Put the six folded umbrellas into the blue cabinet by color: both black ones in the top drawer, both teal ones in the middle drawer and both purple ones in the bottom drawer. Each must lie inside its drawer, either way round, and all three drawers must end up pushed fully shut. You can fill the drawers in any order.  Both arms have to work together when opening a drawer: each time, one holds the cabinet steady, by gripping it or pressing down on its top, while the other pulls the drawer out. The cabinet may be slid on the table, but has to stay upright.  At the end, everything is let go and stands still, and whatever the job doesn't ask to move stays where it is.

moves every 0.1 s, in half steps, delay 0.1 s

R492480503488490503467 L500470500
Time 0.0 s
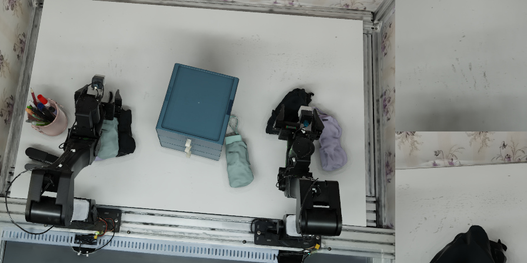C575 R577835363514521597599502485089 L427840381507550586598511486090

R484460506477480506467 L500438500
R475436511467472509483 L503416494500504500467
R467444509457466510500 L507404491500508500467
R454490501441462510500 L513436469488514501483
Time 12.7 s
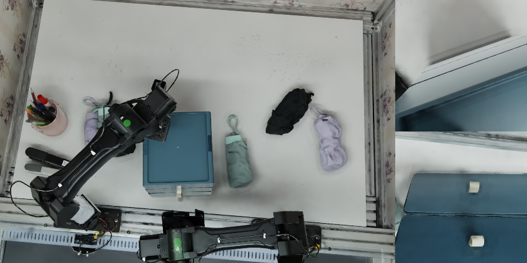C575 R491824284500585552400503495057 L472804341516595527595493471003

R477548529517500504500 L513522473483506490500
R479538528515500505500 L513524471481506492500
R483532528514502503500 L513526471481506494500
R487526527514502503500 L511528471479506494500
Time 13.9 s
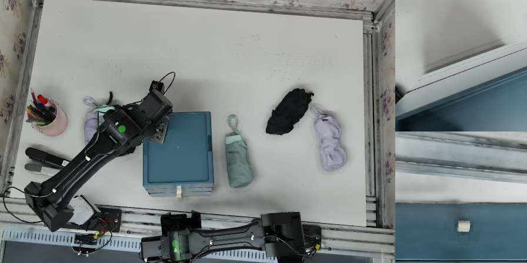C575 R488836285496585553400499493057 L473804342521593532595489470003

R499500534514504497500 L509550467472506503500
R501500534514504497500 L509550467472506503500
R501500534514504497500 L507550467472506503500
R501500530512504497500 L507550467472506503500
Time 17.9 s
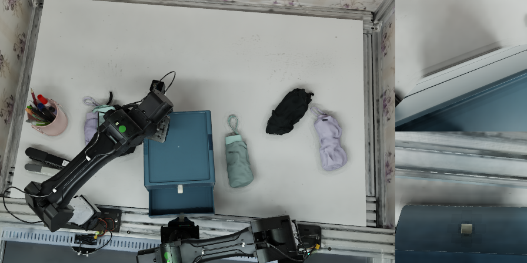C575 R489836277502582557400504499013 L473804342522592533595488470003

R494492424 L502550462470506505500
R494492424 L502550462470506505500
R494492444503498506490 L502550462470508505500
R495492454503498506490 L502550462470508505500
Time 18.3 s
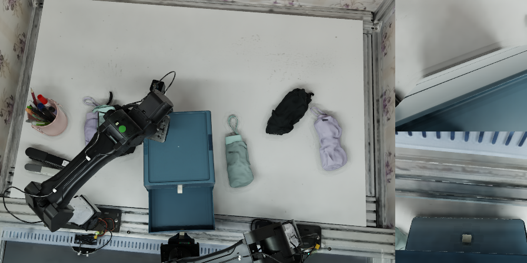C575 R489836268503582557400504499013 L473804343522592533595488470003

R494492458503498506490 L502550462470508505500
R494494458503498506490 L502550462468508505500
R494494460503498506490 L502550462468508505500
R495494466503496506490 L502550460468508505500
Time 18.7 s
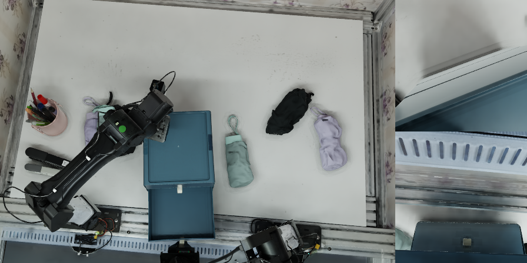C575 R489836263503582557400504499013 L473804343522592533595488470003

R495494468503496506490 L502550462468506505500
R495494468503496506490 L502550462468506505500
R495494466503496506490 L502550462468508505500
R495494468503496506490 L502550460468508505500
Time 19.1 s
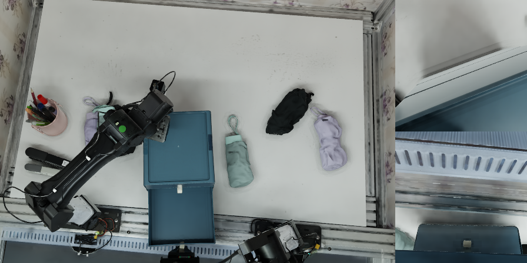C575 R489836260503582557400504500013 L473804343522592533595488470003

R496494476503496506490 L502550462468508505500
R494494483503496506490 L502550462470508505500
R494494484503496506490 L502550462470508505500
R494494484503496506490 L502550462468506505500
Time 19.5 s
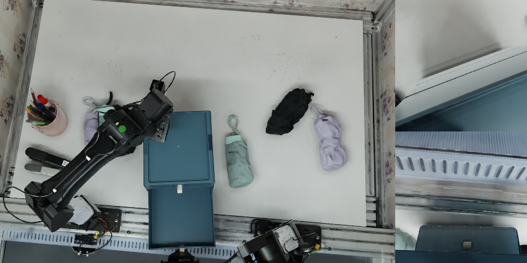C575 R489836258503582557400504500013 L473804343522592533595488470003

R495494486503496506490 L502550460468506505500
R495494486503496506490 L502550460468508505500
R495494488503496506490 L502550460468508505500
R495494488503496506490 L502550460468508505500
R495494488502496504490 L502550460468508505500
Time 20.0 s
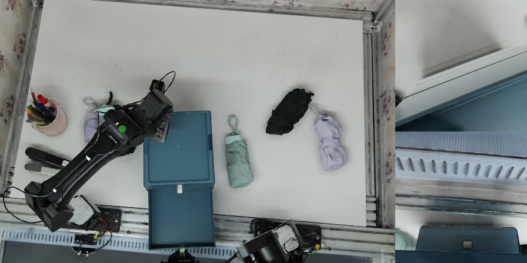C575 R489836258503582557400504500013 L473804343522592533595488470003

R495494488502496504490 L502550460468508505500
R495494488500496504490 L502550462468508505500
R495492488500496504490 L502550460468508505500
R495492490500496504490 L502550460470508505500
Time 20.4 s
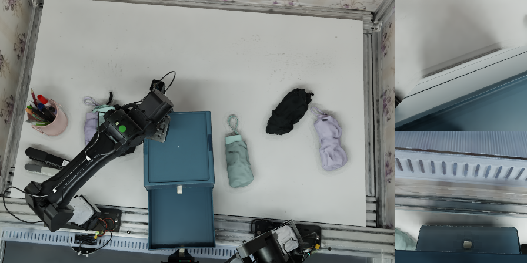C575 R489836258503582557400504500013 L473804343522592533595488470003

R495492490500496504490 L502550462470506505500
R495492490500496504528 L502538462468506505500
R495492490500496504528 L502526460468508505500
R502486478500496504521 L502514460470508505500
R518486478 L502502462472508503500
R521460486498504498500 L502494460474508501500
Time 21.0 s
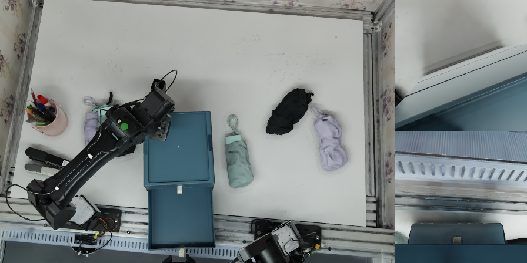C575 R487834254496581558400499495040 L473804343520593531595490471003

R519436492498506500500 L502486460476506498500
R522420504498508502500 L502480462478506496500
R526438513500510498500 L504482463481506494500
R535446527495516509500 L506478465481506494500
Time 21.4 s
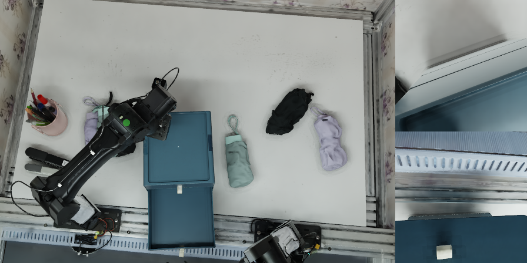C575 R485823249490582556401492494040 L473802342517595528595492471003

R542450540490524517500 L506474465481506494500
R543450546485528528500 L509464467483506492500
R535454543482528536500 L506462465483506492500
R524462542480530540540 L495474468481506494500
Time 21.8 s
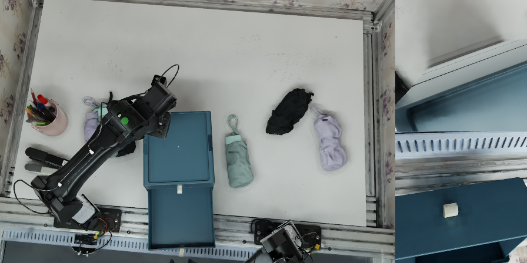C575 R489815252484583553402480500040 L473797342517594528595492471003

R516468539480530542540 L485484473481506494500
R514458543478534542528 L470498481479506494500
R515448547474536541508 L464504486481508494500
R517438552474538539500 L464504486483510492500
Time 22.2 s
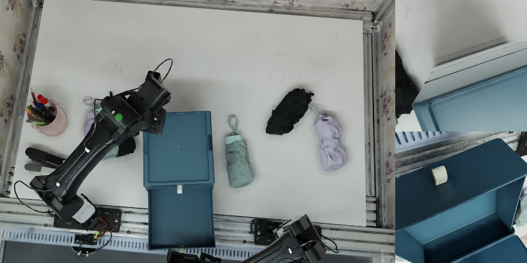C575 R492806258471583548409460514085 L469795344515595528596492474003

R521438552474538537500 L464506482483512492500
R516460537479530526500 L479500474485514489500
R516456537478530524500 L481494474487512489500
R518452540478530524500 L481492474487508489500
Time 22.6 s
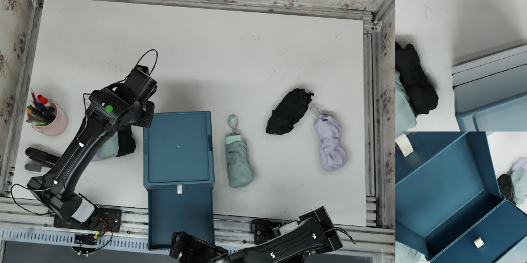C575 R495795265462581544422446531087 L462797348513596526597494475003

R518456538478528522500 L483494474485506489500
R525452544478528520500 L481496474485506489500
R529450547478528518500 L483496472485506489500
R527450549478530518500 L481496474485504489500
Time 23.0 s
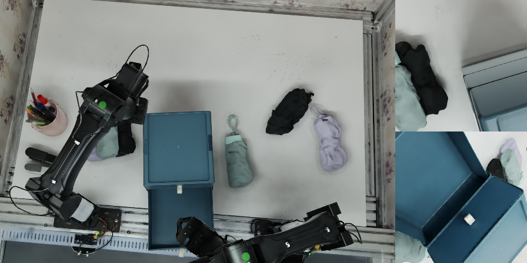C575 R497786272458579545433440544087 L457797350512596526597494477003

R534460557480532516500 L481496474485504489540
R539470562481532512500 L483496474485504489540
R541478568483534510500 L483498476485504489540
R529488545485524508500 L493496473485506489526
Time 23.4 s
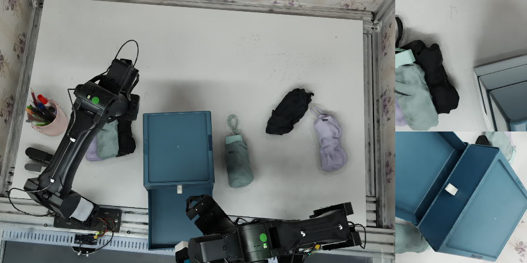C575 R502778282459578548447437557087 L451797352509596525598496481047

R531500545486522505500 L495498474485504489516
R534508553488524503500 L495500474485504489500
R541510570488528503500 L492502481485502489500
R532514553490520501500 L498502478485504487500
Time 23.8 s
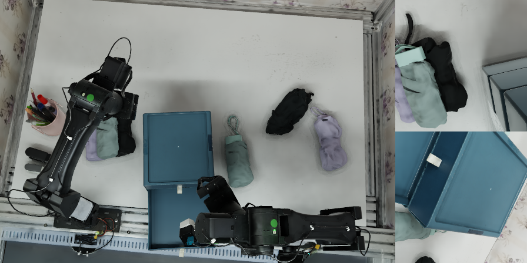C575 R508775293464578552459437566087 L447797353507597524599497483068

R529516549490518501500 L498502480483504488500
R529516551490518499500 L498504482483502488500
R535516565490524499500 L494506484483502490500
R525514550490518501500 L502502482485502487500
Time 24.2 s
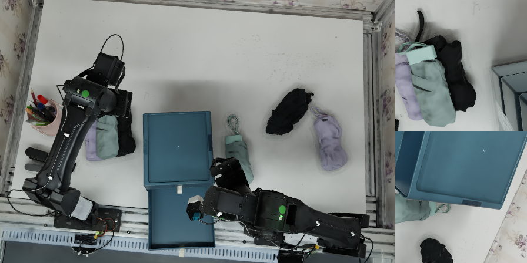C575 R516775303474579556468438572087 L443798354505597522599498487068

R525518548490516503500 L504502481485502487500
R525522552488516503500 L504506481485502487500
R533524565486522501500 L502508484485500487500
R521522550488516503500 L506506481485502487500
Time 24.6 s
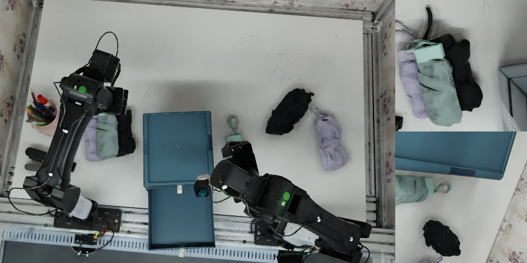C575 R523776313484581557477441577087 L440800355503598520599499490068

R513538545484514504500 L508512481485500489500
R511556545480514504500 L506516481483500490500
R518572554474520505500 L502520482481498490500
R515582551470522505500 L496528484479494492500
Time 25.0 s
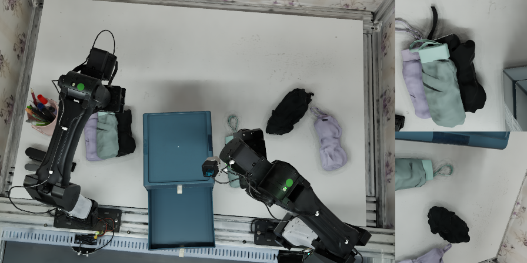C575 R530780320493584554486445583087 L438801356502598519600499492068

R509586545469522507500 L496532484477494492500
R499578534471518509500 L500528482479494492500
R499582528467520511500 L502532482479492492500
R501588526465524512500 L502536482479492492500
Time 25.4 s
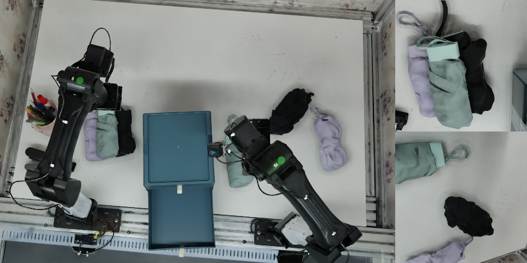C575 R536791327502590543496457590087 L435804357499599514600501497068

R500578518469522513500 L506532483481494492500
R491556511479558528500 L505536485481492492500
R486530503491594545500 L503540486481490492500
R486518501496628555500 L501548486479490490500
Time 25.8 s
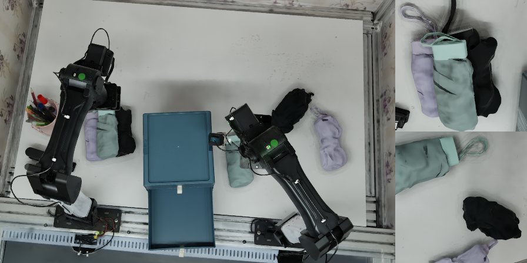C575 R537800330505595532513467594087 L433809358497600509600503501068

R490518501496646559500 L501552488479490490500
R496546504484622544500 L505554487483492490500
R503576510473594529500 L507552487487496489500
R503602514464570518500 L509552487489498487500
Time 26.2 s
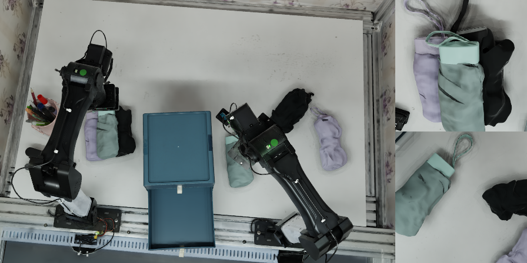C575 R538802330505596528572477566087 L430819358494600503600506505068

R499612514459558512500 L507550489491498487500
R493580509471540513500 L511534489493500487500
R491576507477538514500 L513532489493500487500
R489582507477540514500 L515534488495502486500
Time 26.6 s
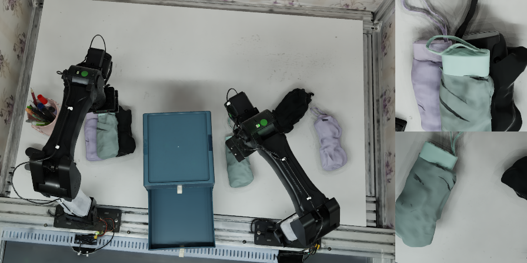C575 R538814332509599513584485553087 L429825359494600502600506507068

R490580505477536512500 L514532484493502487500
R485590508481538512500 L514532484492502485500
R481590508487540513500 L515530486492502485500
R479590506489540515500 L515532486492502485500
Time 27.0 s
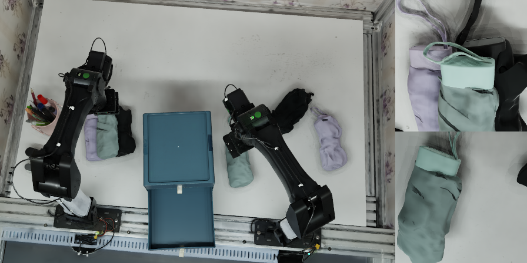C575 R538825333509600504591490541087 L428830359494600502599506508068

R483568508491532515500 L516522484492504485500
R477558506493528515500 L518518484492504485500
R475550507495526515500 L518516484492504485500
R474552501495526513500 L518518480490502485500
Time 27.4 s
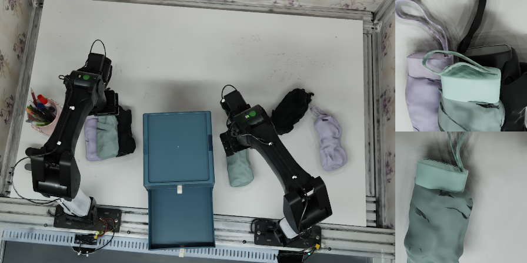C575 R535833335507600502595493530087 L427834360494600503600506508068

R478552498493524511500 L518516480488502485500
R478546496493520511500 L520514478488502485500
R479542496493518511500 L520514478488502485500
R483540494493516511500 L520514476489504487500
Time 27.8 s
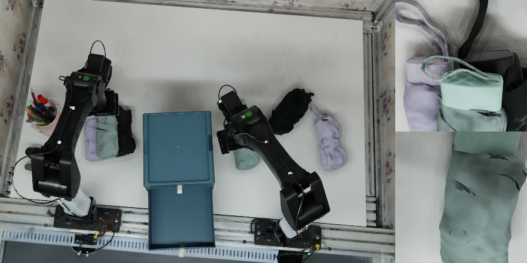C575 R533837336505600503597495522087 L427835360494600504600506508068

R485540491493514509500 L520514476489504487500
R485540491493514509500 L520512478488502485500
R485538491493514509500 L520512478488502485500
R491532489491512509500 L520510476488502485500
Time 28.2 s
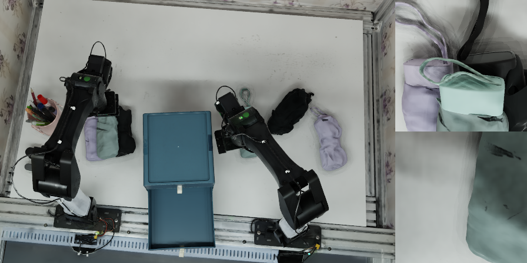C575 R531840336504600503598496518087 L427837360494600504600506508068

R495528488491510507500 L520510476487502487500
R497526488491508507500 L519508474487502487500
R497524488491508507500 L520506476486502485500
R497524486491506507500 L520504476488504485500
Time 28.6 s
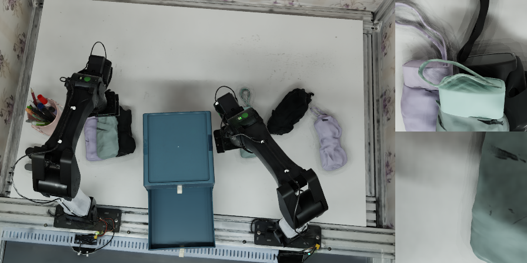C575 R530841337503600504599497516087 L427837360494600504600506508068

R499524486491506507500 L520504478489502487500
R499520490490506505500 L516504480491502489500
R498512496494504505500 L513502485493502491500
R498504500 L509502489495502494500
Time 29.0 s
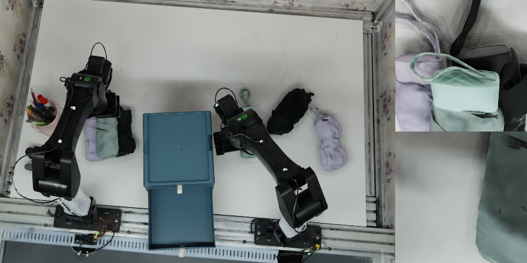C575 R529844335501600500599499515087 L429838358498600501600502507068

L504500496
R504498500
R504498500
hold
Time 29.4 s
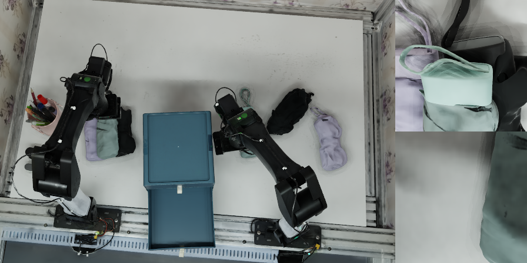C575 R529844335500600499599501514087 L429838357500600499600500506068

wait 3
R508490503 L500518500500494500500
R517480504 L500538496500490500500
R521472506 L500554498502490500500
R521464508 L500558504504490500500
R519456510 L504546516506492499500
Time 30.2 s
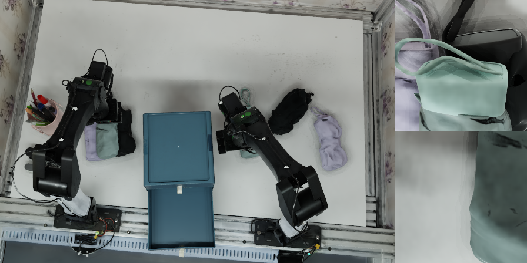C575 R532844335500600498599500512087 L429844355499600496600501508068

R517452510504494502500 L504536520508494499500
R517452510504494502500 L504528520508496499500
R515454509502494500500 L504528516508496499500
R511454511 L501532512506496499500
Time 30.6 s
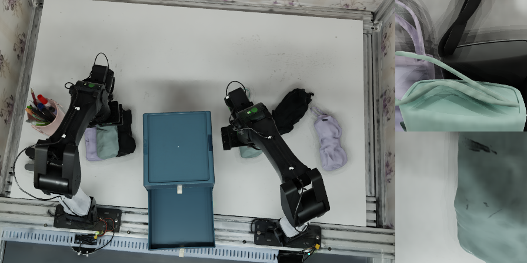C575 R535839337500600498599500511087 L429849355500600497600501509068

R507452511 L501536512504496500500
R507454511 L501534512504496502460
R507458509500496500500 L501532512504496502460
R509460509 L495532511503496506460
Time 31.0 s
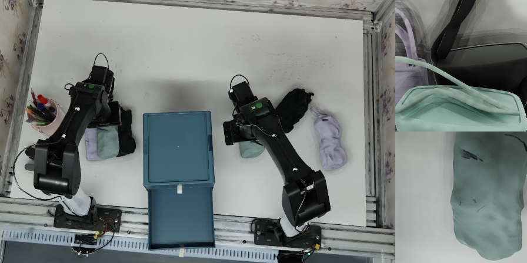C575 R536833339499600500599501511087 L430850355502600498600498510050

R507462509 L495528509503496506460
R503470514 L495502509503496506460
R500482518 L495474509503498506460
R498492522496496496500 L494446505505498506490
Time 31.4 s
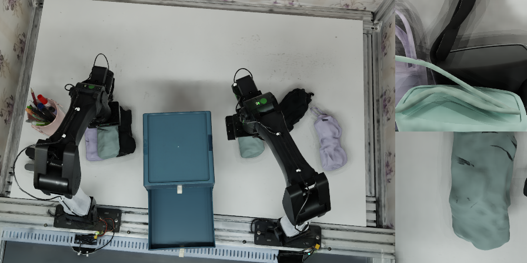C575 R537827342498600501599502511087 L430850355502600498599498510048

R498496524 L496418502507496505490
R498496518 L498420502506496503490
R498494520 L500404496510498501490
R498494522 L499396488510498501490
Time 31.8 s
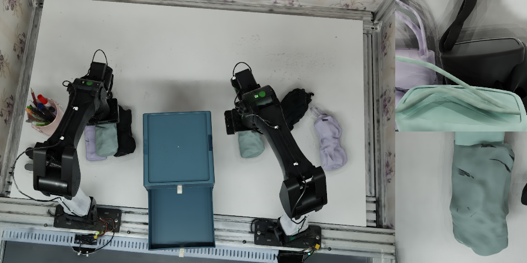C575 R536827345499600500599501510087 L429844356501600498599499510048

R498494522 L499404486508498501490
R500498522498498498500 L506406479510514501490
R500498524 L511414469510530503490
R503508526 L518414462510544503490
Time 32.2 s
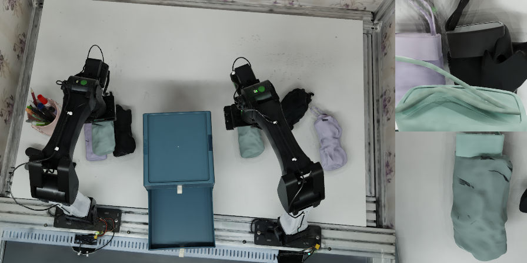C575 R536826348499600500600501510087 L429833354501600500600499509048

R504518524 L522408462514552503490
R506526521 L521408466516556500490
R506528523500496498500 L519410466516556500490
R505532526 L518412464518556500490
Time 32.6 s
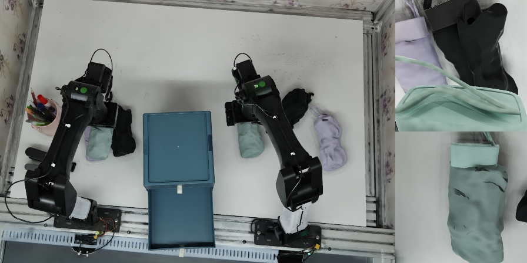C575 R537828351499600499600501509087 L433823349501600503599499485048

R507536525 L522414464520556498490
R506540523 L522416464524556498490
R506542521 L523416466528556495490
R504542520500496498500 L523418468529554493490
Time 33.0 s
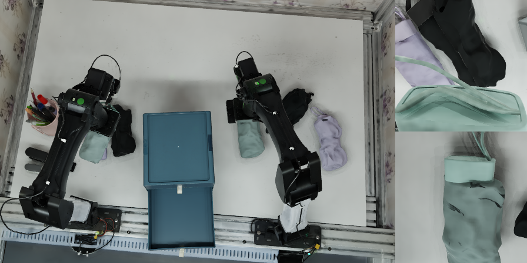C575 R538833354499600499600501508087 L436812343504599510590501456048

R502542518 L523418469531552493490
R501532514 L520436480525538491490
R501532514 L522440484525536491490
R501530514 L522446484525534491490
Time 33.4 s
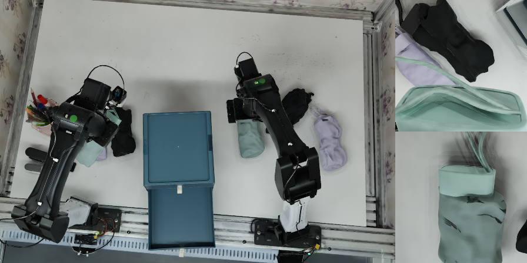C575 R539837356499600499600501508087 L437805338508598517580504441048

R503532512 L524444483525534491490
R503526510 L519448490523526490490
R503522508 L517450492521522490490
R501520508 L517456494521520490490
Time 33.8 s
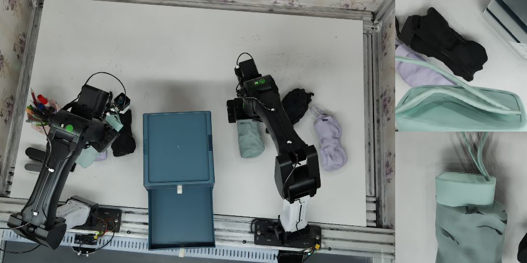C575 R539839357499600500600501508087 L438801336512597521572506431048

R503522506 L519456494521520490490
R503524506 L519454492521520490490
R503524506 L521454492521518490490
R503524508 L521454494521518490490
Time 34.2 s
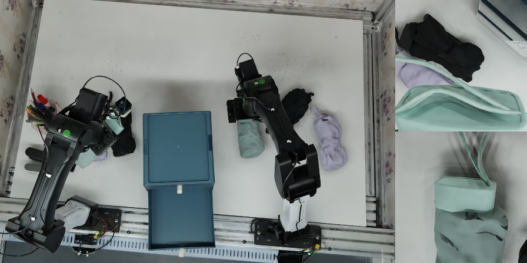C575 R539841357499600500600501508087 L439799334515596523566508425048

R503522506 L519456494521516490490
R503518506 L516460498519512490490
R502514504 L514464501517508490490
R500512504 L514466503515506490490
